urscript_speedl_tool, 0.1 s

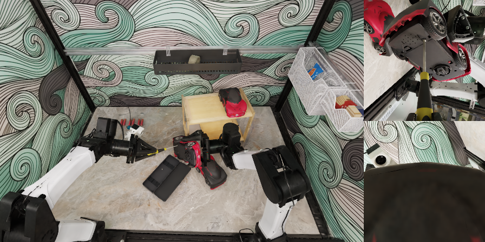R -5 655 421, -99 2 -11, 8 83 -55, 85. L -132 614 391, 94 33 5, 33 -94 7, 15. Camera 859, -3 75 66, 100 4 0

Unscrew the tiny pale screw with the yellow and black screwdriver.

speedl(in_tool([-0.005, 0.002, -0.001, 0.00, 0.00, 0.00]), a=5) # right
rq_move(72) # right
speedl(in_tool([-0.014, -0.002, -0.027, 0.00, 0.00, 0.00]), a=5) # left
rq_move(255) # left
